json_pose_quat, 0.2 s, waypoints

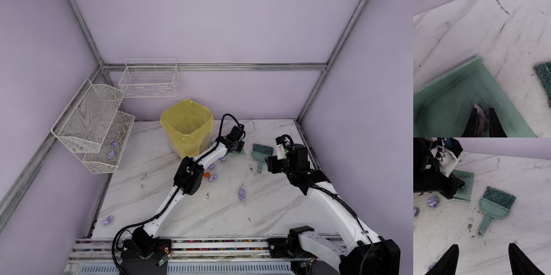R 325 -247 188, 74 13 -66, 17 -99 0, 58. L 531 -125 30, 59 -35 -73, -51 -86 0, 9. Camera -127 61 904, 63 -1 -78, -1 -100 0
{"right": {"position": [0.325, -0.247, 0.188], "rotation": [0.034, -0.907, -0.079, -0.412], "gripper": 0.058}, "left": {"position": [0.531, -0.125, 0.030], "rotation": [0.098, 0.897, -0.244, 0.355], "gripper": 0.009}}

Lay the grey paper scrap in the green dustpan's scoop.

{"left": {"position": [0.533, -0.124, 0.030], "rotation": [0.094, 0.897, -0.240, 0.359], "gripper": 0.005}}
